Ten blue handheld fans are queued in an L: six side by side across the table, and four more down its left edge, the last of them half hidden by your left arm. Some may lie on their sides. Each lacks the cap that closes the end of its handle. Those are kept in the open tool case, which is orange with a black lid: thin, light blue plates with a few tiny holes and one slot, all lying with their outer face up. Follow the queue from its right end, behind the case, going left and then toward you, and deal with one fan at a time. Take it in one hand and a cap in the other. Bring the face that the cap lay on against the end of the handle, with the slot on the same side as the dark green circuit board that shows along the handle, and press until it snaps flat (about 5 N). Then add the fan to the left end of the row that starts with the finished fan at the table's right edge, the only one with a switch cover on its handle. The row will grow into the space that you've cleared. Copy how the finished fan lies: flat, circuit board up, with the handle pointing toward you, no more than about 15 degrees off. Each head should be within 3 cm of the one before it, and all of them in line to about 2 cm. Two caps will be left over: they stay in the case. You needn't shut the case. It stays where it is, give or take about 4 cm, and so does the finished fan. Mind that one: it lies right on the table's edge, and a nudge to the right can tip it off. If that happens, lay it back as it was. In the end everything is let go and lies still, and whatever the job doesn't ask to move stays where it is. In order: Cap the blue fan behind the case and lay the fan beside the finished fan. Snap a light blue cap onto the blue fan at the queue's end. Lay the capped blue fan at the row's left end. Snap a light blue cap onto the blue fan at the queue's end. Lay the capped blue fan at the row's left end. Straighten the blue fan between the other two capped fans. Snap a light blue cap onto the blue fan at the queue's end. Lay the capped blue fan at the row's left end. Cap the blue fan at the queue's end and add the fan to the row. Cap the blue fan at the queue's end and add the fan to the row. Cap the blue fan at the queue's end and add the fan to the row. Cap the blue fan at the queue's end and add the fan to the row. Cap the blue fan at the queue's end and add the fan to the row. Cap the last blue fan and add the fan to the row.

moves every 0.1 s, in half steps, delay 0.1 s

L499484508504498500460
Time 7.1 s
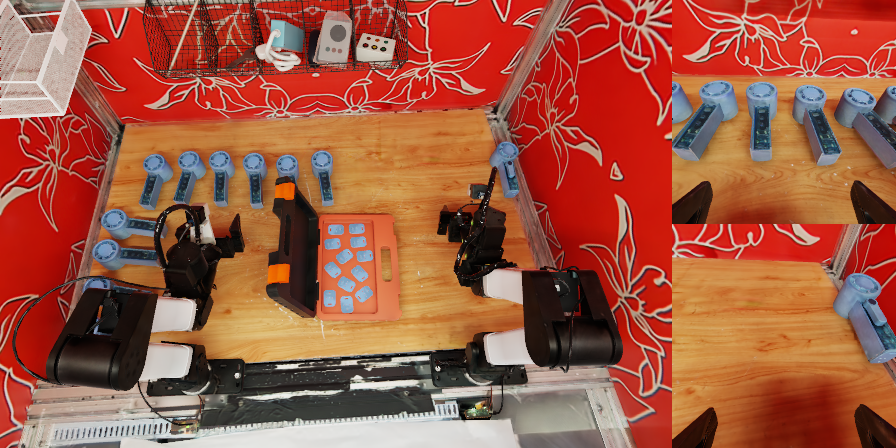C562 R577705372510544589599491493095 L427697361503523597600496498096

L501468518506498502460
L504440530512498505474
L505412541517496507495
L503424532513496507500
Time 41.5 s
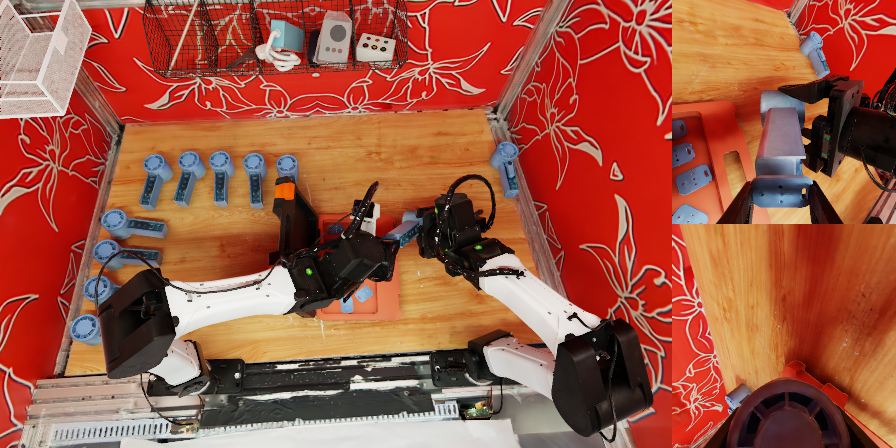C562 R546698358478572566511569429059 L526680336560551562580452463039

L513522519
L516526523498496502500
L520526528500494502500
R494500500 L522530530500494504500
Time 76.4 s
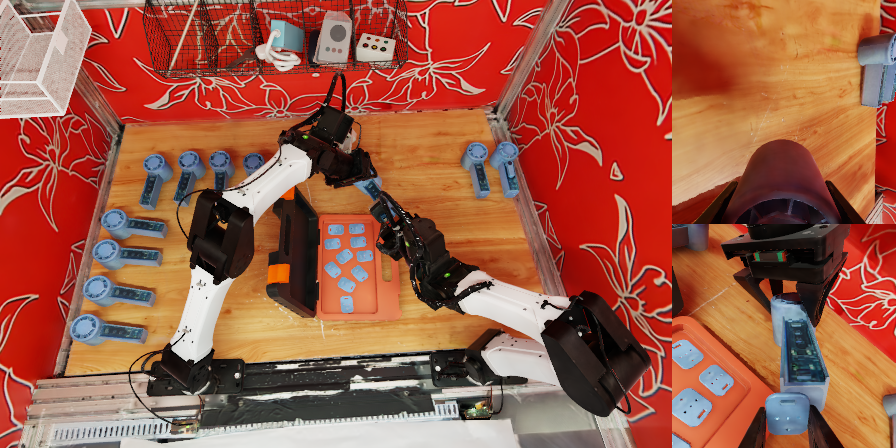C562 R527692360469541585574454549027 L516697388559578522580441491058

R500464494510502505500 L512494471492508495490
R500466496510504505500 L510494477494506498490
R500466498510504505500 L505496482
R500464498510504505500 L501496488
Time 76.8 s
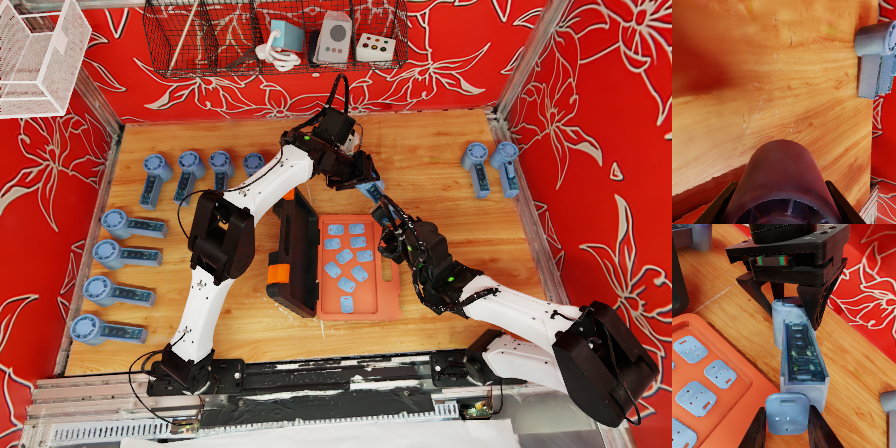C562 R528691358468542585573454550027 L517697386561577518579440491058

R500464500510502505500 L501494492
R502464502510502505500 L498494496
R500466506510504505500 L496496500
R497468508510504505500 L496498504
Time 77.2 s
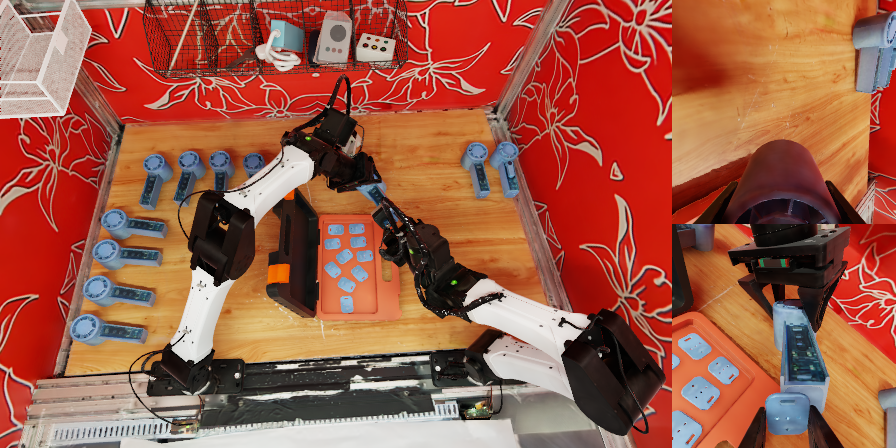C562 R528690356468542585573454550027 L518697384562577516579439490058

R497470510510504505500 L496500506
R499470510510504505500 L496500506
R499470510510504505500 L496500506
R497472510510504505500 L496500506
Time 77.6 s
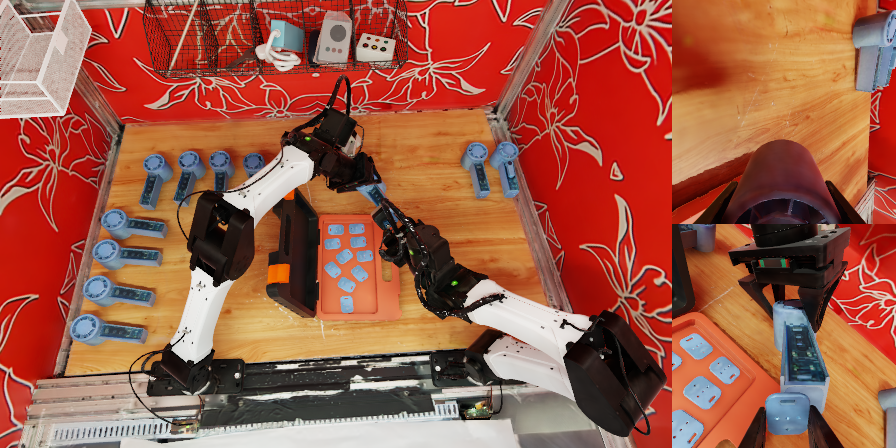C562 R528689356468541585573454550027 L518696383562577516579439490058

R497472510508502505500 L496502506
R497474510508502505500 L496502506
R497474510508502505500 L496502506
R497476510508502505490 L496502506
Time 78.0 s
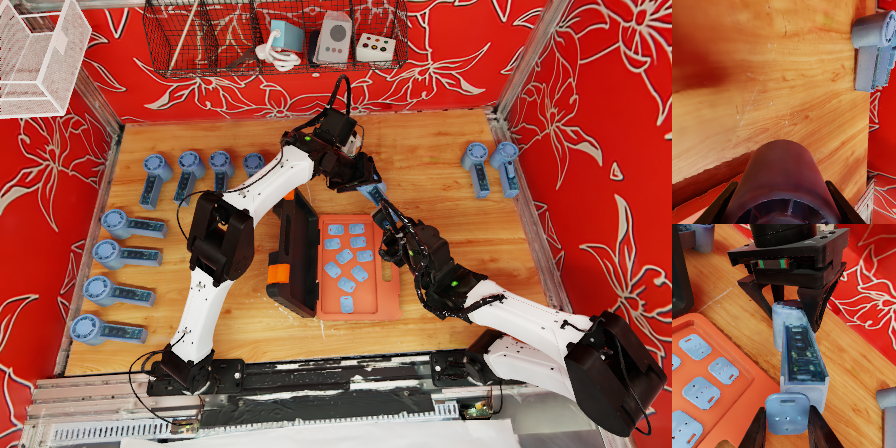C562 R528689356469541586573453549027 L518696383562577516578439490058

R497476510506502504504 L496504506
R495478508506500504500 L496504506
R498484506 L496504506
R498490504 L496508504
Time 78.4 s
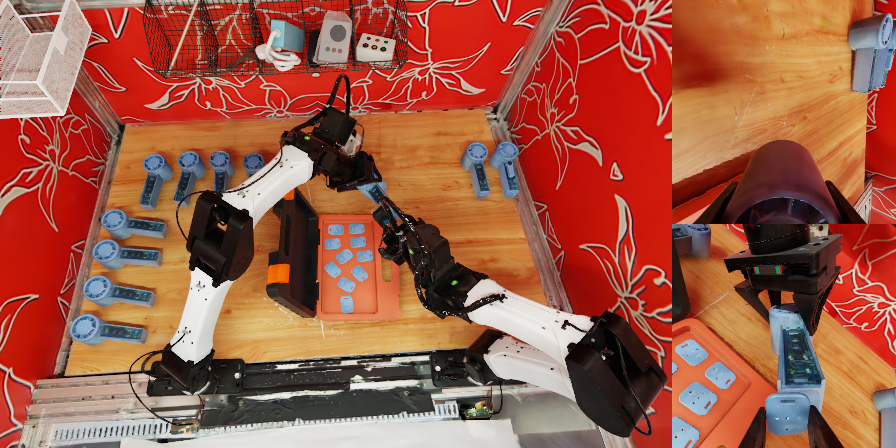C562 R528687357469539587574453548027 L518695384562576516578438491058

R498490504 L496508504
R498490504 L496508504
R498490504 L496508504
R498490504 L496508504
R498490504 L496508504
R498490504 L496508504
R498490504 L496508502
